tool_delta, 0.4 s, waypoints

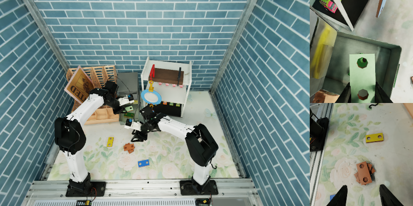R -124 767 373, -72 67 -15, 0 22 98, 51. L -192 739 551, 42 88 23, 35 8 -94, 34. Camera 894, 0 77 64, 100 -1 0

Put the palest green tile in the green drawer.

R474498550498464462501 L475490551502497504494
